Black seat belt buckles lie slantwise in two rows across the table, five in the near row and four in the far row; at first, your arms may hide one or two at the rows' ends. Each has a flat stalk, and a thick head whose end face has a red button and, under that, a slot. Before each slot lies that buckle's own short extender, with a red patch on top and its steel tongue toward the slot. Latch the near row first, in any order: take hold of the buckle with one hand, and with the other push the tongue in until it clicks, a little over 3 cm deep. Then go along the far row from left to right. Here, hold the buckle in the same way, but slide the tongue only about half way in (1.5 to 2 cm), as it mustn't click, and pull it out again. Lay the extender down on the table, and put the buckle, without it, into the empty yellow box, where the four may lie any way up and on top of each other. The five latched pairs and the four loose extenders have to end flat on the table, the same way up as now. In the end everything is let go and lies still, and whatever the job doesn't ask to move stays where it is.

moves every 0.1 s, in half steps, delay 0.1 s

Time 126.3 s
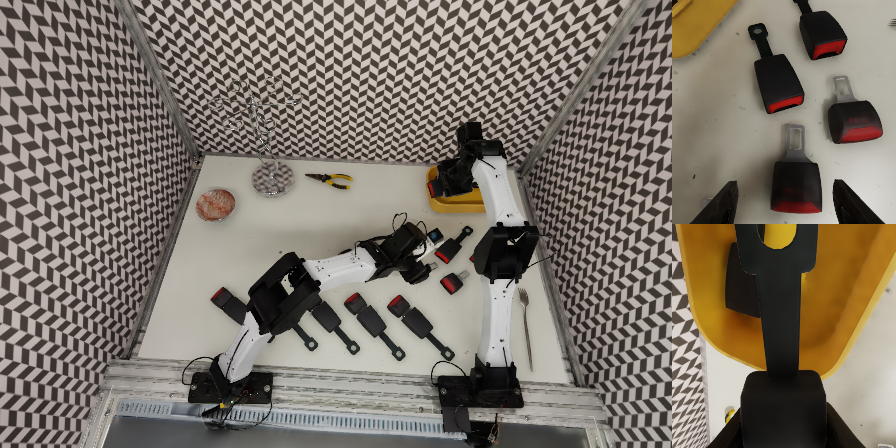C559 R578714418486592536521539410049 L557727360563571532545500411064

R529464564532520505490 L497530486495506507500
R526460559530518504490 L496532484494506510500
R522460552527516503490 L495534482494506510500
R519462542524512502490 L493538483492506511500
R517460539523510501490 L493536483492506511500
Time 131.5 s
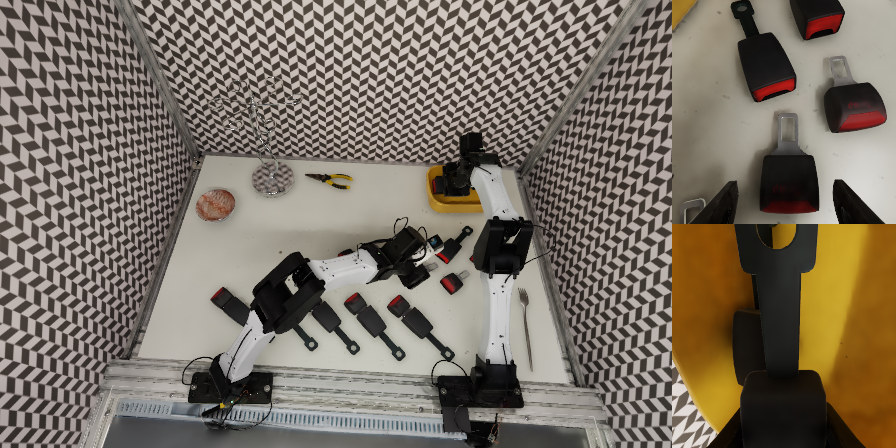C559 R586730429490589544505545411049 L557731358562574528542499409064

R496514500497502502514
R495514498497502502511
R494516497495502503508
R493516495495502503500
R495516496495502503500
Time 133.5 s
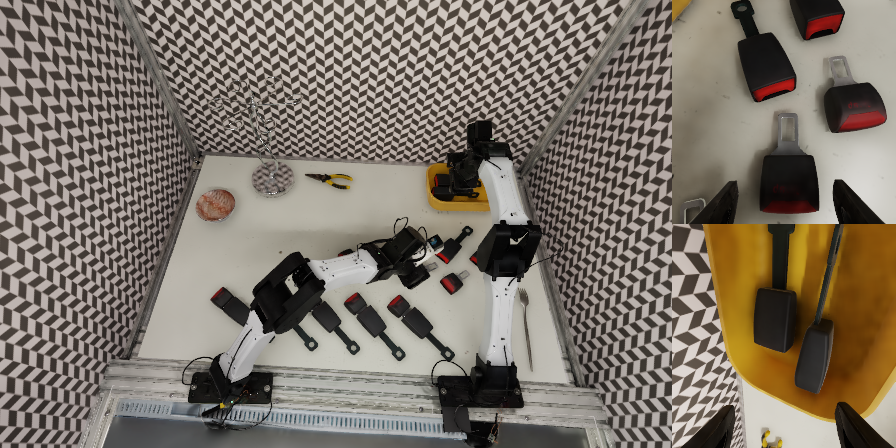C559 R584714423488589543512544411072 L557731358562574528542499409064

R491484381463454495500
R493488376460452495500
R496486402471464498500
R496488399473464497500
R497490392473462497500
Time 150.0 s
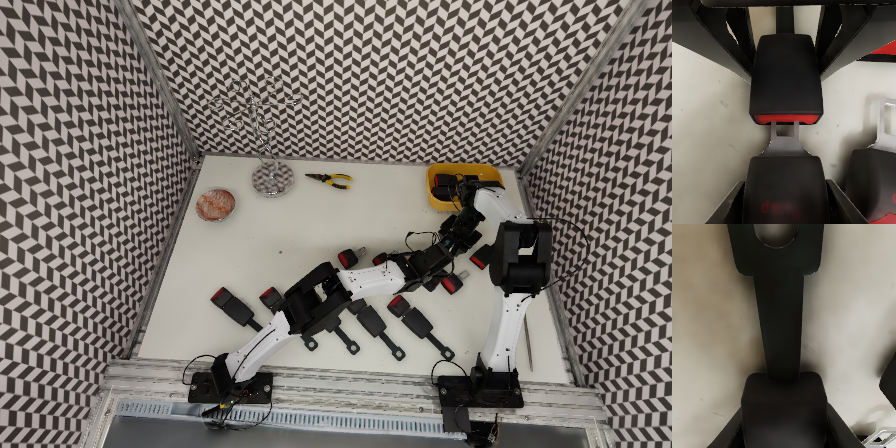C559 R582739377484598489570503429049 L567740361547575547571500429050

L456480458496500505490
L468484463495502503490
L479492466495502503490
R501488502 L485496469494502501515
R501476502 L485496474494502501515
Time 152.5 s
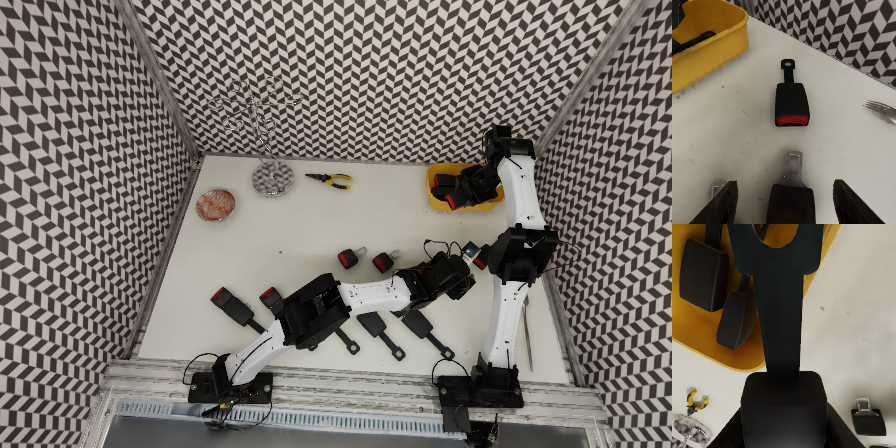C559 R588711407477594524536531412049 L582722353566552554564498423064

R515480613545530514490 L488570475493506516500
R513476601541526512490 L486564476493508516500
R513478601541526512490 L486562476493508516500
R512484596536524512490 L485562474491508517500
R511486594536524512490 L485562474491506517500
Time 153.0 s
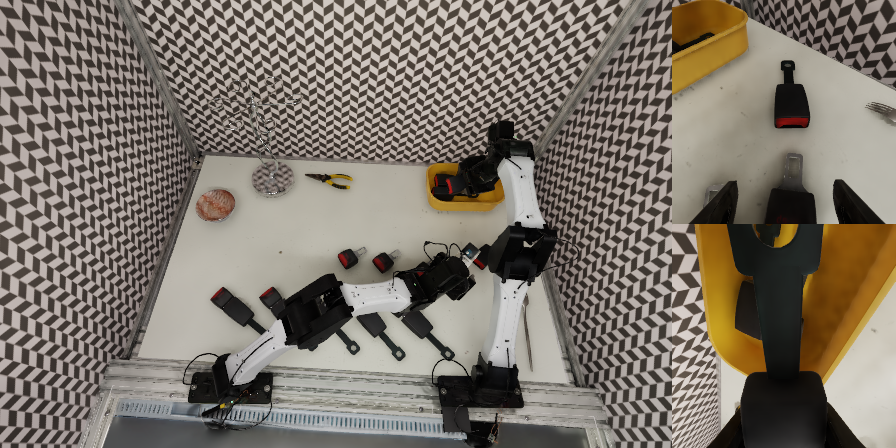C559 R590710419478588541521546413049 L583722353567551555564498423064

R511484585533520509490 L485562474491506517500
R512478578533518509490 L485562474491506517500
R510474572532514508490 L486556476491506517500
R510472568531512506490 L490542483493506513500
R510474563530510504490 L493524488495504507500
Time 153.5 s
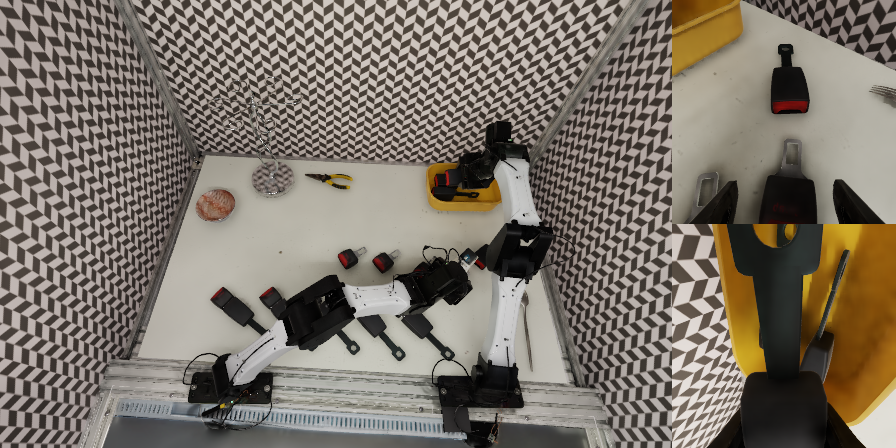C559 R591713427479584550509552415049 L581729351565556552563500422064

R510478559527508503490 L497508495
R512478558527508503490
R510482554524508502490
R510482551524508502490 L500496500
R509480545523506501490 L501494502
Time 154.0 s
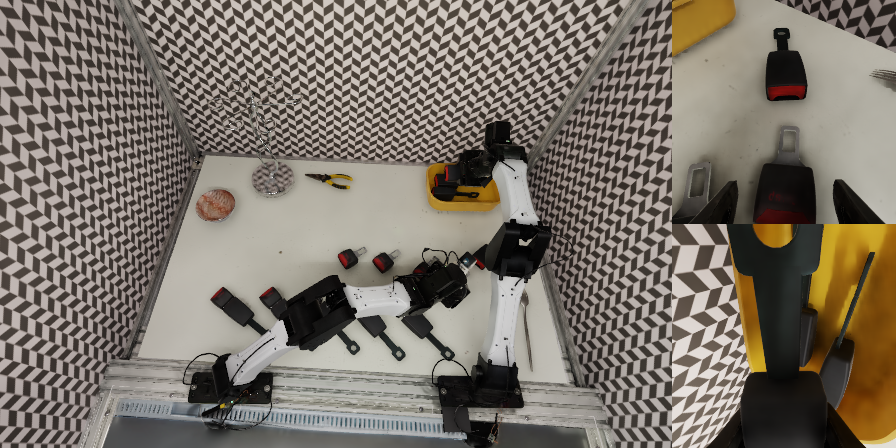C559 R592714431480582554504556417049 L581731350564558550562500421064

R510474543523504501490 L501494502
R508472539521502500490 L501496502
R507468537521502500490 L501496502
R509468536521502500490 L501494502
R508466535521502500490 L501496502
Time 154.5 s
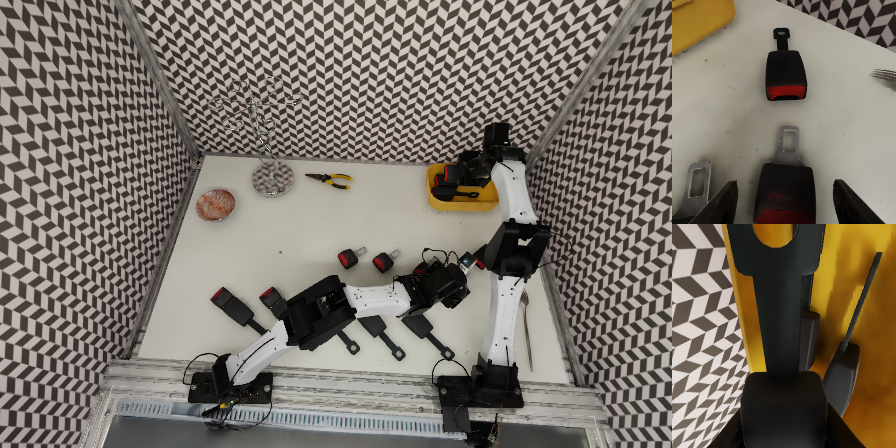C559 R592715431480581555503556417049 L581731350564558550562500421064

R508466535520500498490 L501496502
R505468529518500499490 L501496502
R504476523515500498490 L501496502
R500488512509500500490 L501496502
R497496504 L501496502
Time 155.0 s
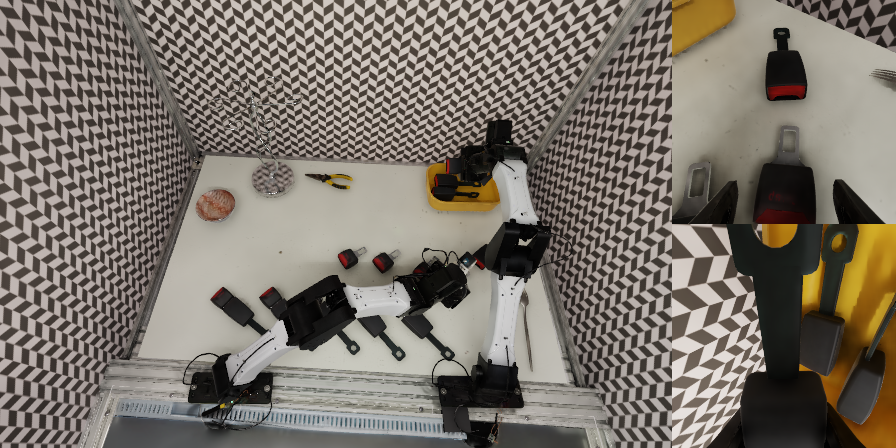C559 R593711436481576562503564423049 L581731350564558550562500421064

R498498497 L501496502
R497496495 L501496502
R497496495 L501496502
R497494495 L501496502
R496488497 L501496502
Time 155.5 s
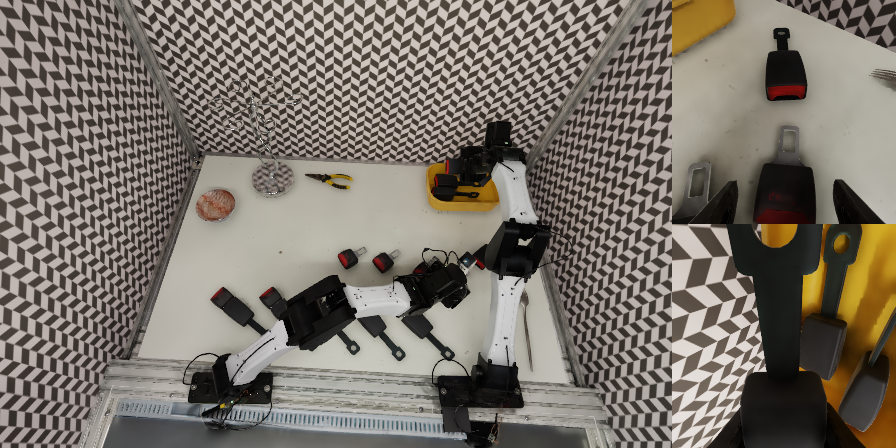C559 R593713436481577561502563422049 L581731350564558550562500421064

R497482499 L501496502
R497482499
R497482499 L501496502
R500490500 L501496502
R503498501500502500490
R504526500494504501490
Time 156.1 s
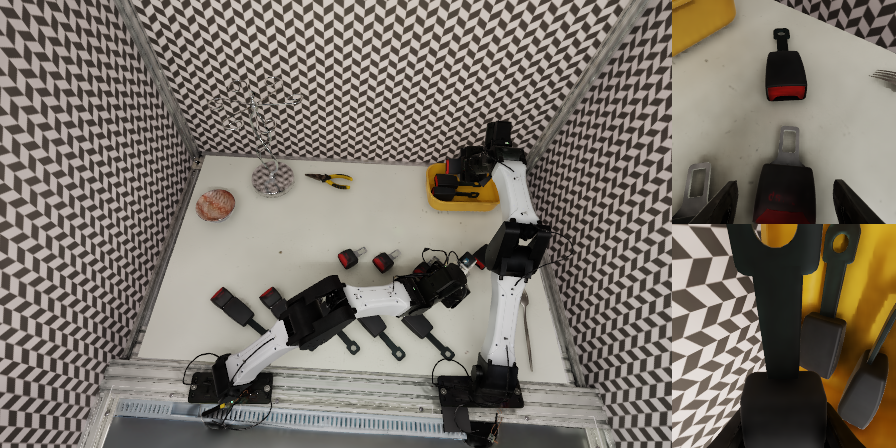C559 R593712436481576562502563423049 L581731350564558550562500421064

R507552501489504501490
R507574501484504500490
R506596499481504499490
R508604498481504499490
R506604494482502501490
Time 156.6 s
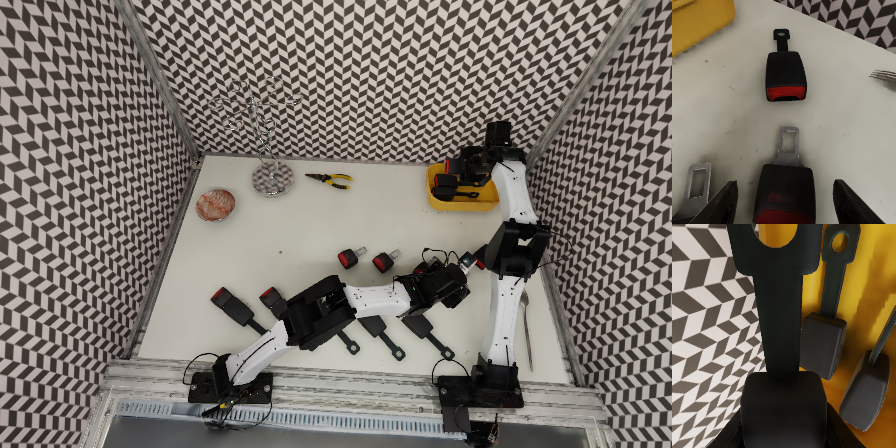C559 R593715436481577561501562421049 L581731350564558550562500421064

R505590497486502499490
R506576499488502500490
R507566501490502499490
R507564501490502499490
R506564499487502498514
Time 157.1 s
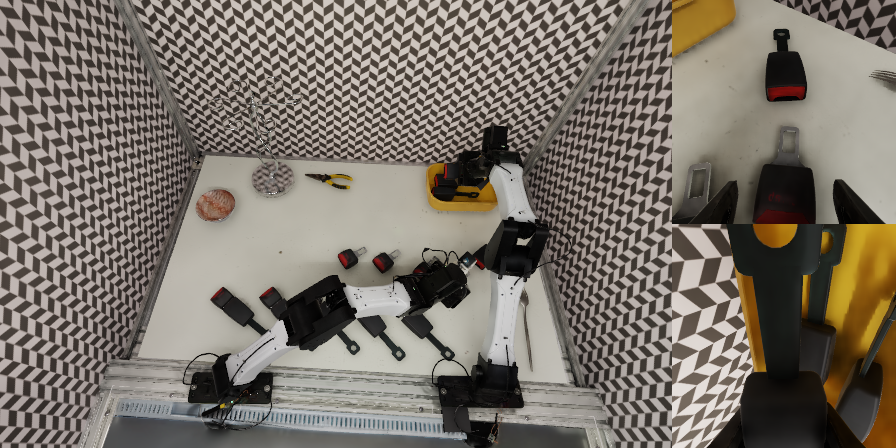C559 R593718436481578559501561421049 L581731350564558550562500421064

R508564498487502498511
R505558497488502500509
R503546494490502499500
R505530493493502499500
R503516494495502498500
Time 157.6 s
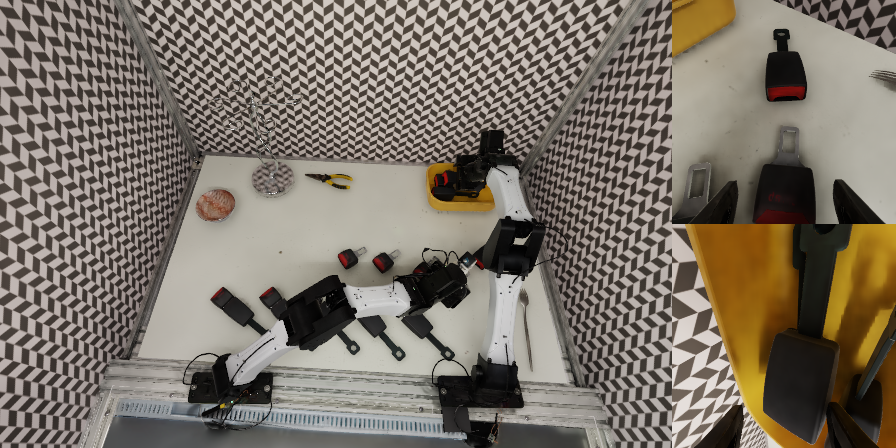C559 R594724436481580558500559419060 L581731350564558550562500421064

R503504489
R502492487
R499462482
R499430478500500500500
R499430482
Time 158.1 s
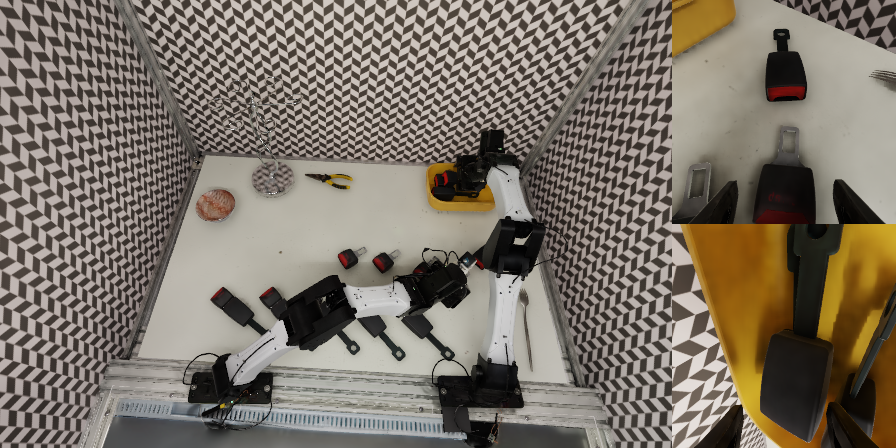C559 R594722436482580557500558419060 L581731350564558550562500421064

R500428475502498499500
R502408474506498499500
R507406459503490496512
R510408444497484495512
R513426421489476492507
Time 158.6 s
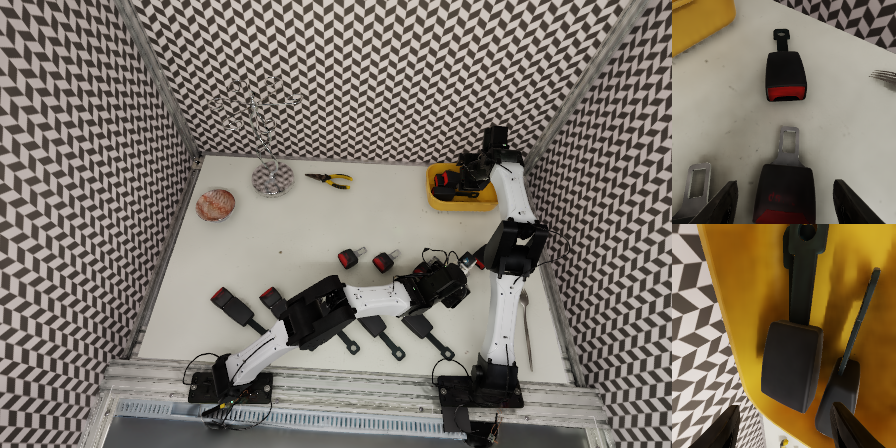C559 R595718431482583553502554416071 L581731350564558550562500421064

R515444404480470493500
R507456414481470495500
R503464407478468494500
R502466401480466493500
R501460403483466494500
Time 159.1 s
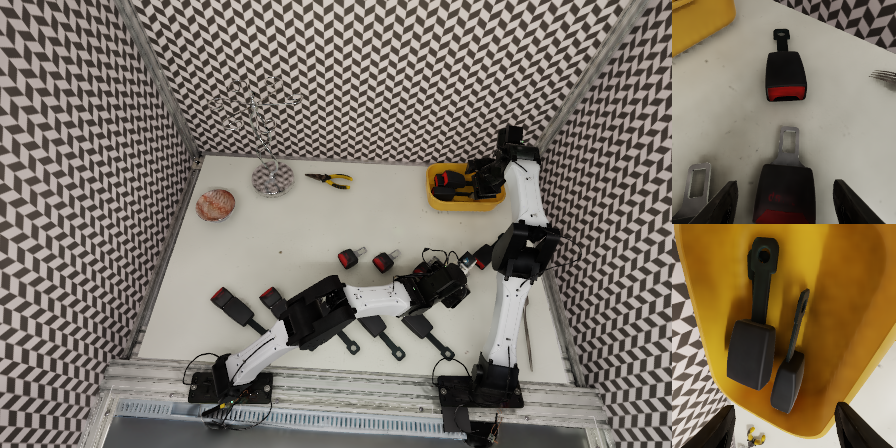C559 R599717418480590538517541411071 L581731350564558550562500421064

R504458397483466494500
R509460397483464494500
R506468400481466495500
R507472398481466495500
R508474395478464494500
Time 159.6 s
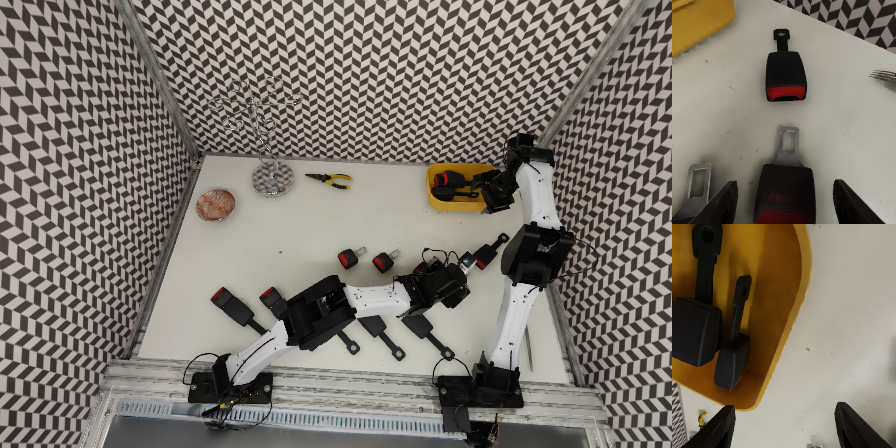C559 R602715403478595523535530411071 L581731350564558550562500421064

R507472398480466493500
R511470397479466491500
R512472390479464491500
R512472395480468493500
R512476395479468491500
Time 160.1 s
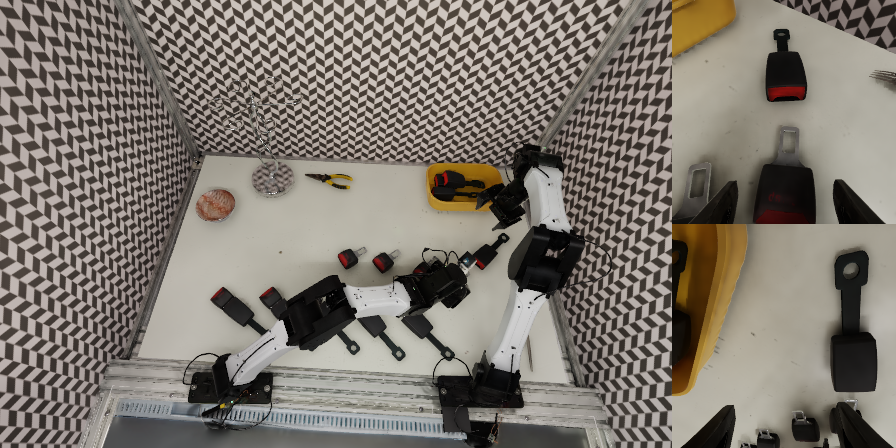C559 R605716387479598506552516416071 L581731350564558550562500421064

R513478396479466491500
R509496410482472492500
R507510427485478494500
R503524452492484498500
R502526474499490498500
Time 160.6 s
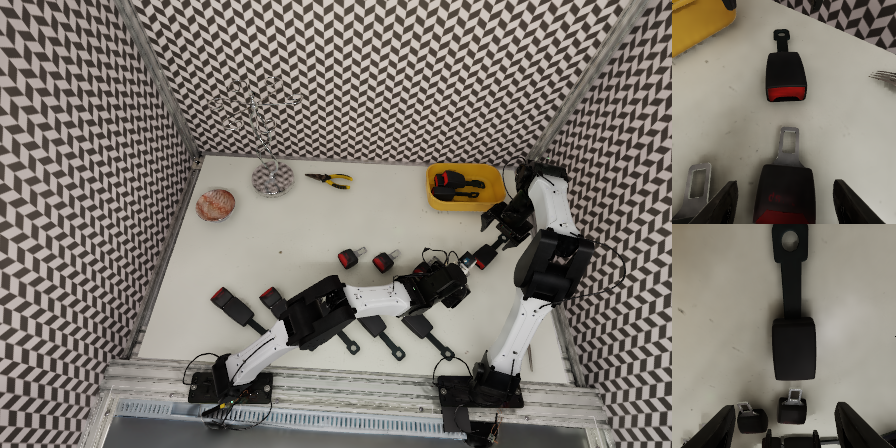C559 R607721373483598491564504423071 L581731350564558550562500421064

R500520488503494498500
R501510493504496500500
R499504494504496500500
R498502492
R496502489
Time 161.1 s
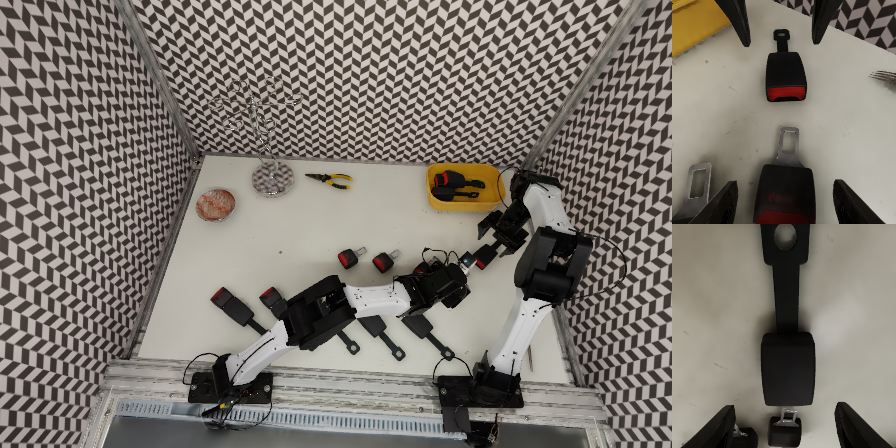C559 R608728373484598492565505424071 L581731350564558550562500421064

R495500487
R496502484
R496500484
R496498484
R496496484
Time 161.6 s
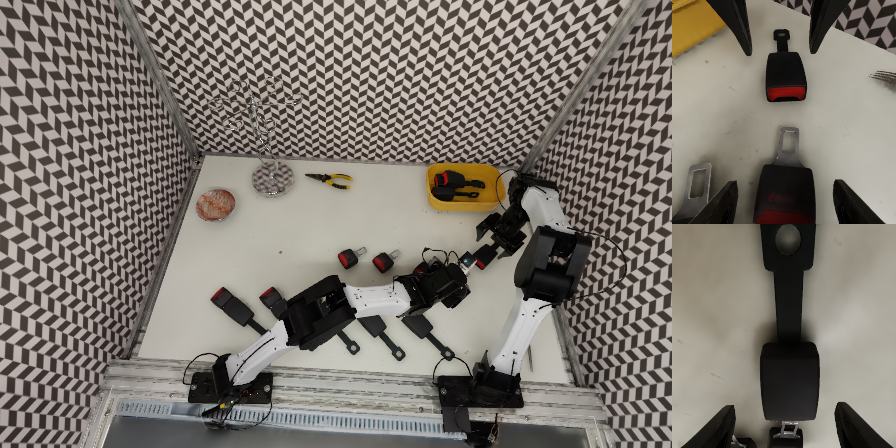C559 R608730374484598493565505424071 L581731350564558550562500421064

R495496482
R494492481
R495490482
R494490481
R494490481
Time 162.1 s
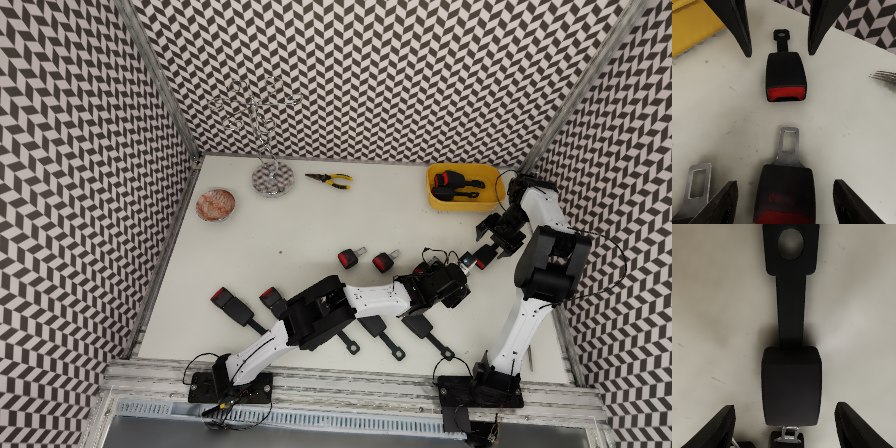C559 R608731374484599493565506425071 L581731350564558550562500421064

R494490481
R496486484
R497484490
R498486497
R499492498
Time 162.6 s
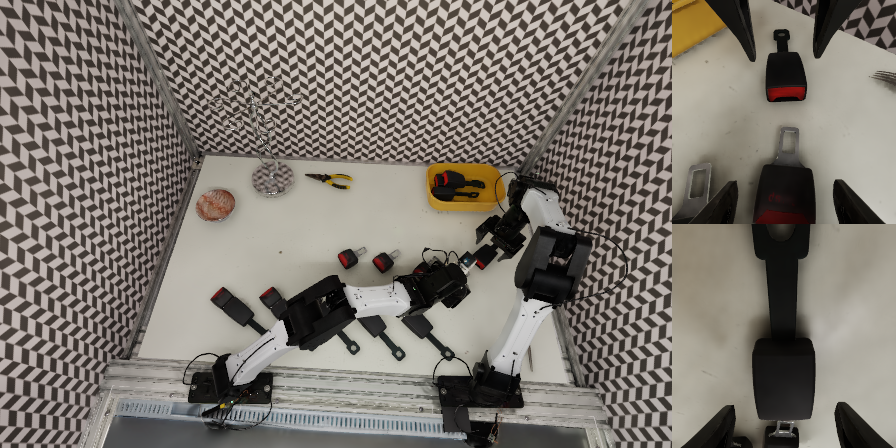C559 R607730372483598491566505425071 L581731350564558550562500421064

hold
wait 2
R499508503 L500508500
R499518503 L500516500500496500500
R500528504 L500528500500494500500
R501534506500502500500 L498536501498492501500
